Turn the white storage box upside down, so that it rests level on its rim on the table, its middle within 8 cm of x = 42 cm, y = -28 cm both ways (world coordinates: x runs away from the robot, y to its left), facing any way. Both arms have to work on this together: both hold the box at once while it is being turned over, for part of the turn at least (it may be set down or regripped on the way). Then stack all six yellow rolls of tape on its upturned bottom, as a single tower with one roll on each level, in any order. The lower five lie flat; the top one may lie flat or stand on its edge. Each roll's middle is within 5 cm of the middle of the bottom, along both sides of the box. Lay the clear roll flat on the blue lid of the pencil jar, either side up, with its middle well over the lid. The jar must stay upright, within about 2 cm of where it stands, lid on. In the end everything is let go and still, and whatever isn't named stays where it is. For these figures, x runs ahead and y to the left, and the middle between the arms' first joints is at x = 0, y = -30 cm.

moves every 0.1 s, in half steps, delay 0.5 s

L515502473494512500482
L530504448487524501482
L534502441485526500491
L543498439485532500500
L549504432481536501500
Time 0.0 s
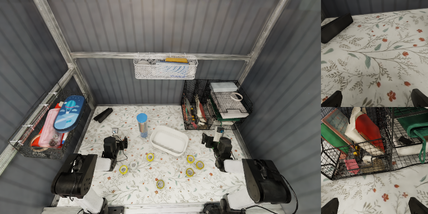C548 R584694370500538592598516493090 L430702367489547588599511506090

L544512435479534503500
L547514430477536502500
L551518422475538502500
L548522426475534502500
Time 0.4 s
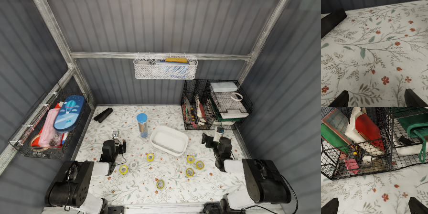C548 R584694370500538592598516493090 L432702360496551586599511498073

L550522420475538502500
L553524415473540501500
L546522419475536500500
L549520418473536499500
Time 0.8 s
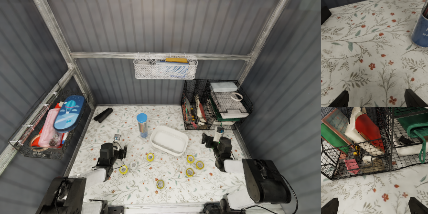C548 R584694370500538592598516493090 L438701351508557582598511483073

L546522419473536501500
L546522419473534501500
L535516439479526501500
L528514447482522499500
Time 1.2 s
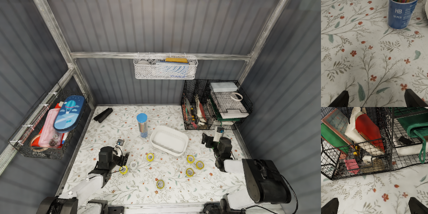C548 R584694370500538592598516493090 L444701341520564574593510466073

L524510455485520500500
L525504459488520499500
L524500463490518497500
L521500468492516498500
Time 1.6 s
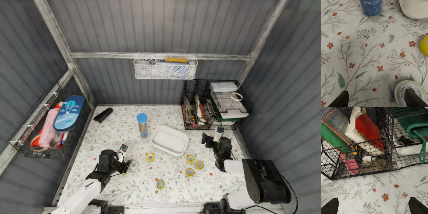C548 R584694370500538592598516493090 L450703332530571564587507451073

L520498472492514498500
L519498474494514498500
L519498476494512498500
L516494477495512497500
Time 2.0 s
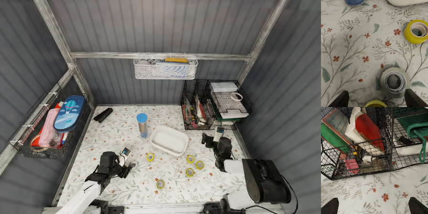C548 R584694370500538592598516493090 L453705326535575556583504444073

L513494483495510497500
L511494488497508497500
L510494494499506498500
L509492496
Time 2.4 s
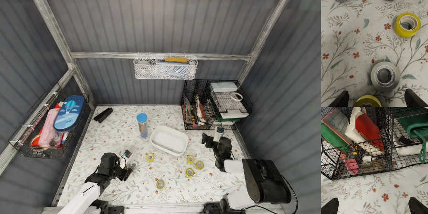C548 R584694370500538592598516493090 L455705322537577552580502440073

L509490496
L507490498
L506490500
L506490502
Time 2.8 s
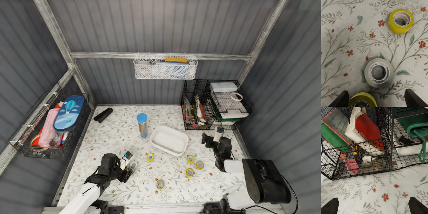C548 R584694370500538592598516493090 L456706320539578549578501437073

L503492503
L501494502
hold
hold
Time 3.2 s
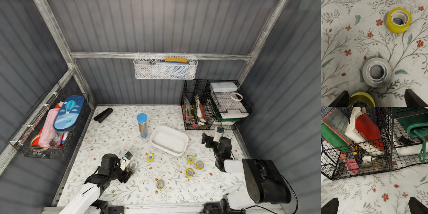C548 R584694370500538592598516493090 L456706319540578548577500436073

hold
L513500530509498498500
L527502557520498495500
L527502563522498495500
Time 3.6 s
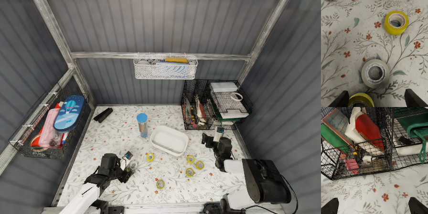C548 R584694370500538592598516493090 L457705320541578548577500436073

L516516550513494497500
L506528531506492500500
L502538515500492500500
L499544504498492501500
L495540497495492503500
L493536494495492503500
